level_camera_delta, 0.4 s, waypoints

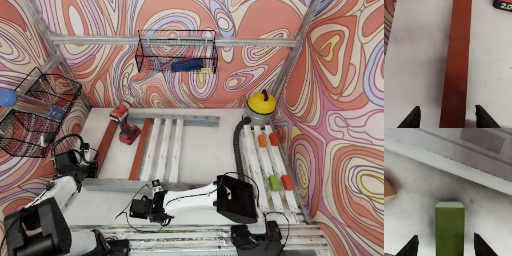R -115 835 239, -10 94 33, 96 0 29, 58. L -465 789 415, -18 74 65, 98 16 9, 57. Camera 872, 1 77 63, 100 -1 0

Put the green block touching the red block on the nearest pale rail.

R500518507499499499460 L500500500500500500501
